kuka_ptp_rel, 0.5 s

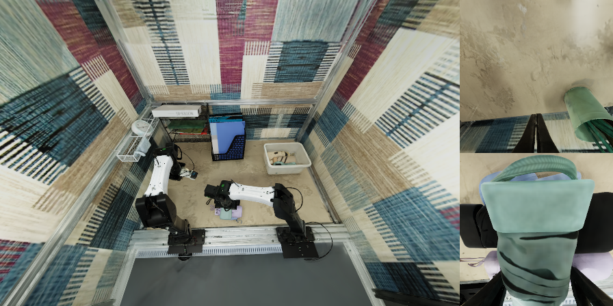R joints 71 121 102 -71 4 76, 144 79 79, 5 -2 -100, -9 -100 1, 72. L joints 8 89 86 -83 0 112, 282 344 186, 6 1 -100, -97 23 -6, 0. Camera -112 59 889, 63 -1 -78, -2 -100 -1

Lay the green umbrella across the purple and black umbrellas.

R: PTP_REL {A1 0.13, A2 -0.48, A3 7.53, A4 -7.67, A5 0.11, A6 0.12}
R: GRIP(71.9)
